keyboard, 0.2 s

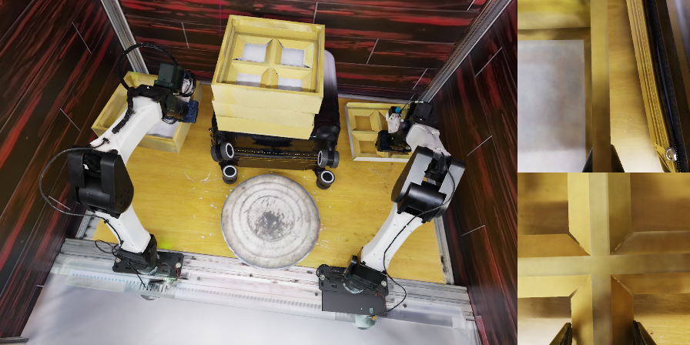R 451 844 550, 1 91 41, 100 2 -6, 45. L -214 736 595, 10 86 51, 98 -1 -19, 8. Camera 914, 1 89 46, 100 -1 0

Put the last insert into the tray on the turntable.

R> d1 r8 s5 x4 L> a1 r14 s16 e1 x8
